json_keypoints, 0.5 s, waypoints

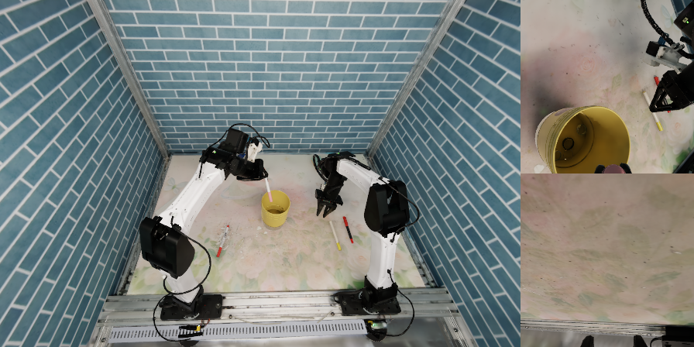R 304 -182 102, -40 23 -88, -25 -96 -14, 23. L 366 54 281, 30 -65 -70, -36 -76 54, 10. Camera -121 89 876, 64 -3 -77, -2 -100 1
{"right": {"points": [352.4, -209.3, 208.6, 309.2, -161.0, 105.4, 298.5, -202.3, 99.5]}, "left": {"points": [329.5, 131.2, 364.7, 360.6, 42.4, 288.7, 371.4, 65.0, 272.6]}}

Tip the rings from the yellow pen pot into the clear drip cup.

{"right": {"points": [335.0, -114.5, 292.6, 318.5, -22.8, 212.8, 275.7, -49.2, 207.3]}, "left": {"points": [314.6, 252.2, 337.2, 378.2, 181.4, 263.5, 384.0, 198.4, 254.8]}}
